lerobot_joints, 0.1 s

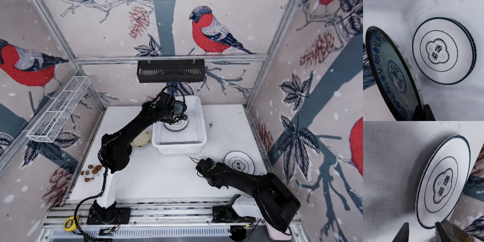R joints 40 72 27 -49 46 5, 184 -304 50, 40 -58 -71, 42 -57 70, 30. L joints -33 127 124 -46 -8 78, 501 5 192, 62 -21 -76, -72 23 -65, 4. Camera -121 -63 877, 64 1 -77, -1 -100 -2
{"right_j1.pos": 39.7, "right_j2.pos": 72.5, "right_j3.pos": 27.3, "right_j4.pos": -48.9, "right_j5.pos": 45.6, "right_j6.pos": 5.1, "right_grip.pos": 32, "left_j1.pos": -32.9, "left_j2.pos": 127.4, "left_j3.pos": 124.1, "left_j4.pos": -46.1, "left_j5.pos": -8.2, "left_j6.pos": 77.9, "left_grip.pos": 4}

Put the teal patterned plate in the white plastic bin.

{"right_j1.pos": 36.8, "right_j2.pos": 74.2, "right_j3.pos": 24.4, "right_j4.pos": -41.3, "right_j5.pos": 45.8, "right_j6.pos": 1.2, "right_grip.pos": 32, "left_j1.pos": -32.8, "left_j2.pos": 131.4, "left_j3.pos": 117.8, "left_j4.pos": -37.8, "left_j5.pos": -9.1, "left_j6.pos": 76.5, "left_grip.pos": 0}
